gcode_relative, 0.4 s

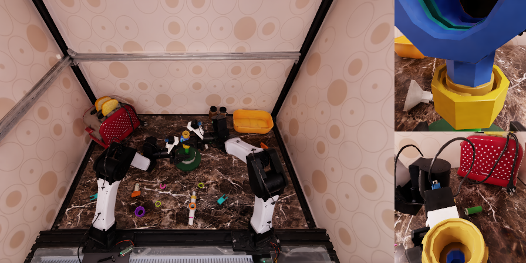R 400 -8 187, 15 95 -27, 99 -16 0, 31. L 397 -5 93, 16 -99 -5, -99 -16 2, 68. Camera -131 -52 878, 64 -1 -77, -1 -100 1

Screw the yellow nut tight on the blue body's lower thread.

T1 G91 G1 X9.0 Y-0.9 Z3.1 A0.1 B-0.7 C6.5 S20.5
T2 G91 G1 X7.0 Y0.5 Z2.9 A-0.5 B-0.7 C-6.4 S68.2
